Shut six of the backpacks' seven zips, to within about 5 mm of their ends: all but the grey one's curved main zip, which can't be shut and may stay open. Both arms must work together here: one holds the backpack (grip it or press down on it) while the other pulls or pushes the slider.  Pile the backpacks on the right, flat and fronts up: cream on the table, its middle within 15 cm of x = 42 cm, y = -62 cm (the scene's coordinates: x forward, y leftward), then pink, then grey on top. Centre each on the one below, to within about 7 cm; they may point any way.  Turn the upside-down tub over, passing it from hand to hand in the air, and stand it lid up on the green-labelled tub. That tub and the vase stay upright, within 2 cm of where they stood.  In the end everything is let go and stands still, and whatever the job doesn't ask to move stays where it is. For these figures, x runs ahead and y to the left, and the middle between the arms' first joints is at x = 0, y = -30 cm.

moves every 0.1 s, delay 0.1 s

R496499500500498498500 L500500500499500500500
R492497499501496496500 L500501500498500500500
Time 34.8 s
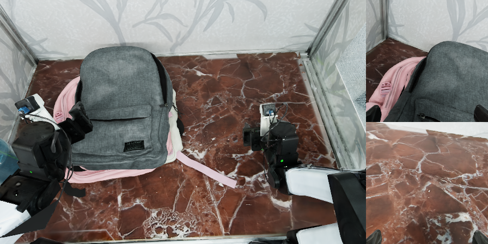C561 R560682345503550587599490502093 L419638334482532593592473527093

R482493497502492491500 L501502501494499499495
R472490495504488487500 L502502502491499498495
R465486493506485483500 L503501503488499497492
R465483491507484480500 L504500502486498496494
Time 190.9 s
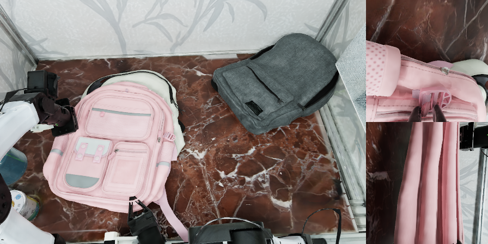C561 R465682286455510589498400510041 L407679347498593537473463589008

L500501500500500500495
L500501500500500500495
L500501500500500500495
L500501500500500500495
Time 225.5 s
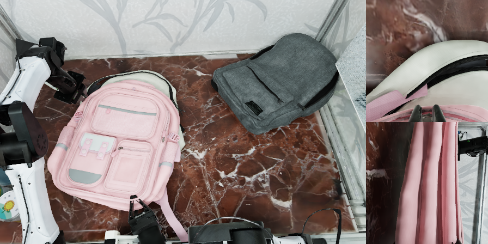C561 R466682286456509589499400510041 L408685375518597518536476590011

L483500451487484503500
R500500503 L484500449486484503500
R501500505 L487500447485485502500
R502500506 L489499446484486502500
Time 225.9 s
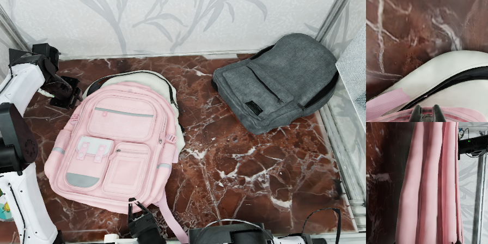C561 R465682285454509588498400510041 L404685370515596523522474594011

R503500506 L492499443483487502500
R503500506 L495499442482488501500
R504500506 L498498440481490500500
R504500506 L502499440480491500500
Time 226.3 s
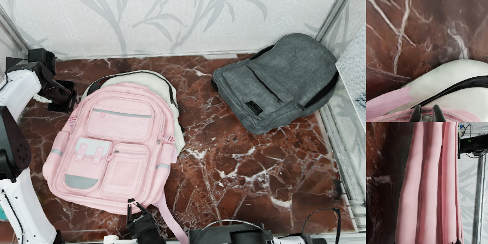C561 R464682284453510588498400510041 L401685367510596527512471595011

R504500506500503500490 L506499439480493499500
R504500506500503500490 L510499439479494499500
R504500507500503500490 L513498438478495498500
R504500507500503500490 L515498442479498497500
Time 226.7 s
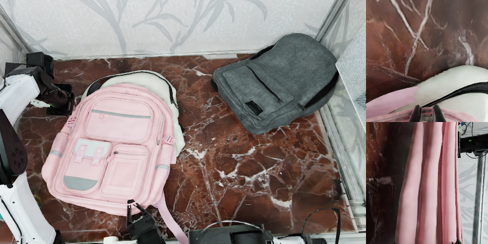C561 R464682284452510587498401510041 L400685364506596528504472596011

R504500507500503500490 L519498444480499496500
R504500506500503500490 L522498444480500496500
R504500506 L523498446481501496500
R504500505 L524498448481502495500
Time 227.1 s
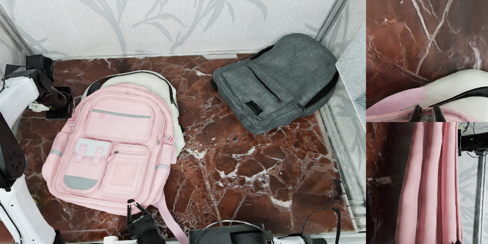C561 R464682284453510588498401510041 L400685361504596527498473596011

R503501504 L525499449481503495500
R503501504 L525499451481505495500
R503500503 L525499451482505495500
R503500503 L525499452482506495500
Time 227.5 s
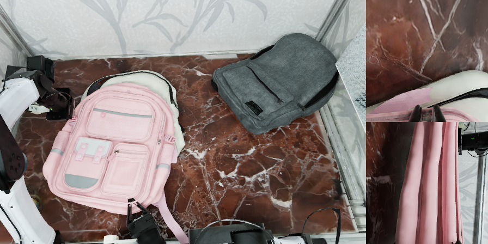C561 R464682285453510588498401510041 L400685360503596527496474596011

R503500503 L524498452482506495500
R503500503 L524498453482506494500
R503500503 L524498453482507494500
R503500503 L524498453482507494500
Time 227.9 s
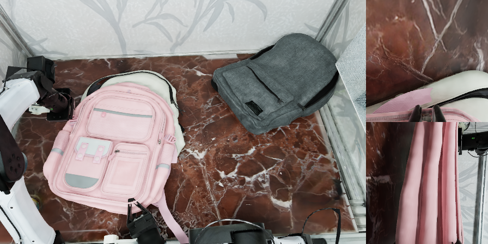C561 R464682285453510588498401510041 L400685360503596527495473596011

R502500502 L523499455482506494500
R501501502 L521500455482506494500
L520500455482506494500
L520500455482506494500
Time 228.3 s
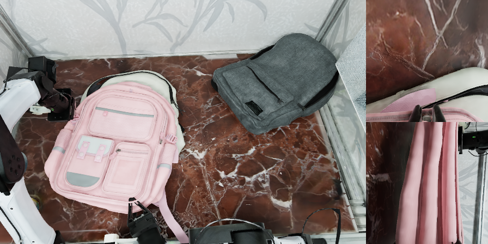C561 R465682285454510588498401510041 L401684359503596526496474596011

L520499456482506494500
L520499456482506494500
L519500457482505495500
L517500457482505495500
L517500458482505495500
L516500458482504495500
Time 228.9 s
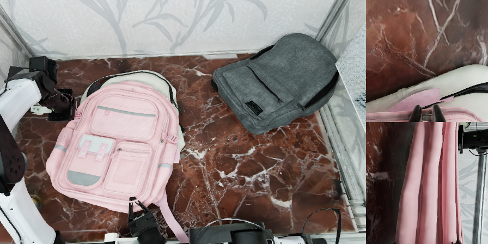C561 R465682286455510589498401510041 L402684359503597526497474597011

L516500458482504495500
L516500459483504495500
L515500459483504495500
L515500459483504495500
L515500459483504495500
L515500459483504495500
L515500459483504495500
L515500459483504495500
L515500459483504495500
L515500459483504495500
L515500459483504495500
L500500500500500500500
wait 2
R499500498 L500500495
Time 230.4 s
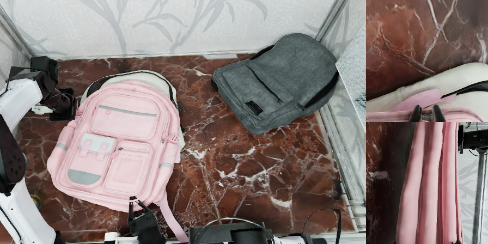C561 R465682286456510589498401510041 L403684360503596527498473596011

R499500497 L499501493497500500500
R499500497 L499501493497500500500
R499500498 L499501493497500500500
L499501493497500500518
L499500493497500500518
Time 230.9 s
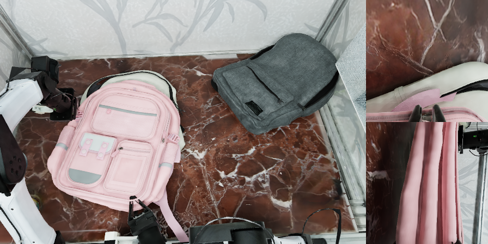C561 R465682286455510589498401510041 L404684360505596528498472596017

L495501494497499501512
L487504494497497504500
L486505495497497504500
L488505496497498504500
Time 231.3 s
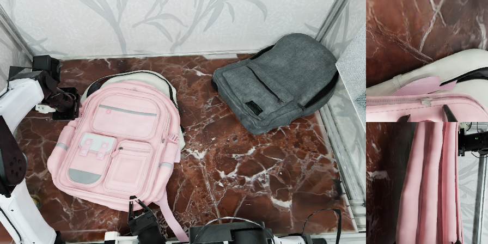C561 R465682286455510589498401510041 L407683360509596527499473596028

L488498497498500504500
L490491499499502505500
L493490502501510505500
L496492504502518506500
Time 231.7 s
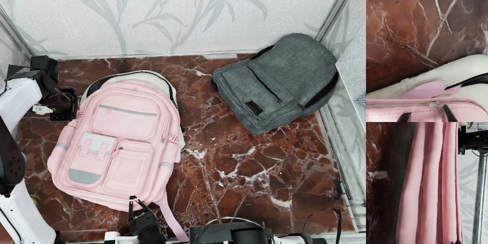C561 R465682286455510589498401510041 L405682358506597525501475597028

L497495503503523507500
L496496503503526507500
L496496504504527507500
L497495504504528507500
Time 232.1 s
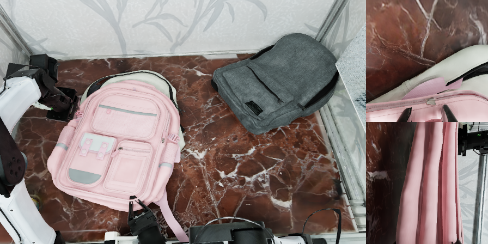C561 R465682286455510589498401510041 L404682358507597524524475594028

L498495504504528506500
L499495504504529506500
L499495504504529506500
L499495505505529506500
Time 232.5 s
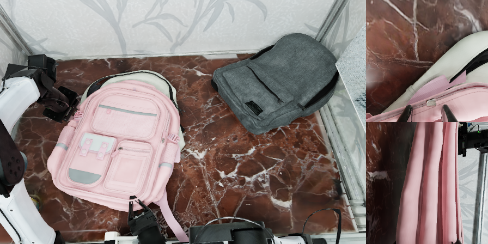C561 R465682286455510589498401510041 L403682359507597523549476584028

L500495505505529505500
L501495505505529505500
L501495504505529505500
L501495504505529505500
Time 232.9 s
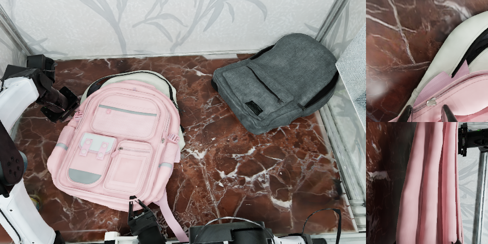C561 R465682286455510589498401510041 L403682359508597522571479567028

L500495504504529505500
L500495504504529505500
L501494505505529504500
L501494506505529504500
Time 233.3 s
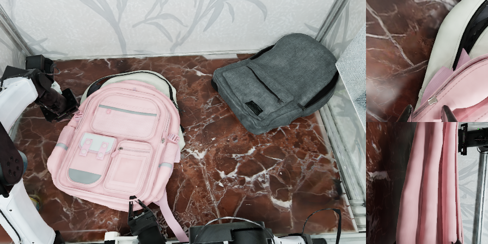C561 R465682286455510589498401510041 L403682359509597521587482546028

L501494507505530504500
L501494508506530505500
L501495508505530504500
L501496507505529504500
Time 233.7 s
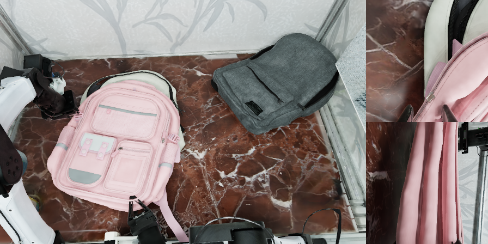C561 R465682286455510589498401510041 L404681359510598520597486520028

L501500507505525503500
L502505506504521503500
L503507506503516501500
L503510506503511500500
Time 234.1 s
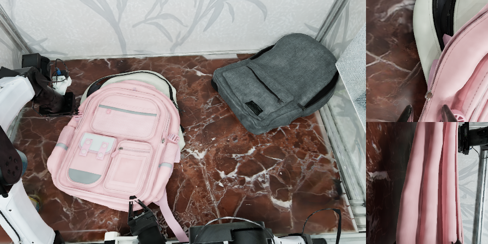C561 R465682286455510589498401510041 L404680359510598520600490499028

L503513506502507499500
L504515505502504498500
L504515505501503498500
L504513505501502498500
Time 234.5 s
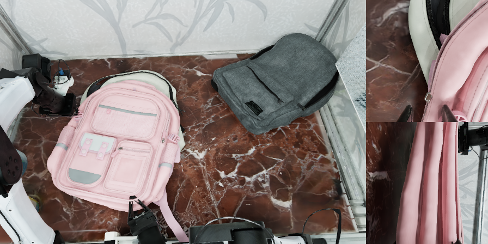C561 R465682286455510589498401510041 L404681359510597520599491495028

L503511506501502498500
L504511505
L503511505501501498495
L504511505501501498495
L503511504500501498495
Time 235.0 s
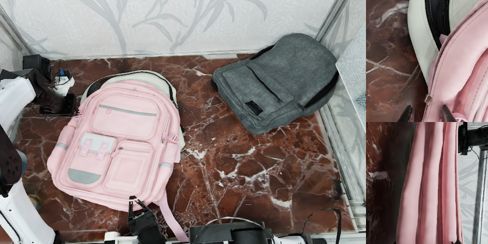C561 R465682286455510589498401510041 L404681360510597522599491494024

L503509502500501498495
L502505501500501499495
L501500500501500499495
L500498501501500500495
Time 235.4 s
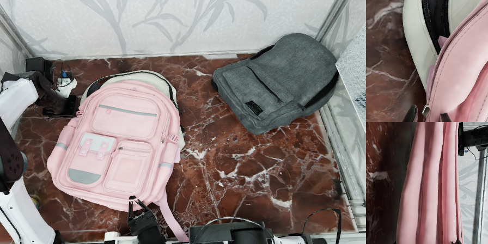C561 R465682286455510589498401510041 L405684361512597521599489493018

L500499500500500500495
L500498500500500500495
L500498500500500500495
L500498500500500500495
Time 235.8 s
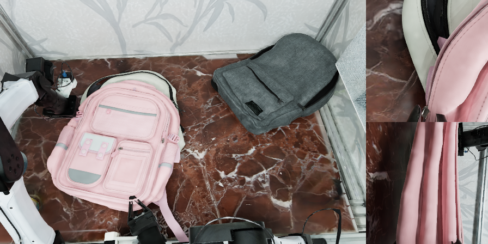C561 R465682286455510589498401510041 L405684361512597521599489493011

L500498500500500500495
L501498499500500500495
L500498500500500500495
L500498500500500500495
